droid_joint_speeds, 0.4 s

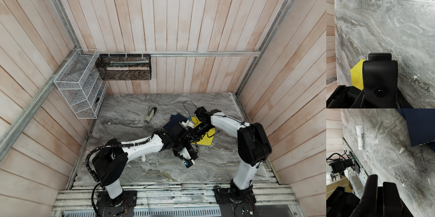R joints 21 106 74 -57 -49 0, 264 -67 101, -27 71 -65, 24 -61 -76, 43. L joints -54 99 67 -22 21 102, 206 -84 107, 2 -65 -76, -28 72 -63, 32. Camera -126 63 876, 64 -1 -77, -2 -100 -1

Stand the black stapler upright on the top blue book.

[0.00, 0.00, 0.00, 0.00, 0.01, 0.00, 0.32, -0.02, 0.00, -0.01, 0.01, -0.01, -0.02, 0.75]
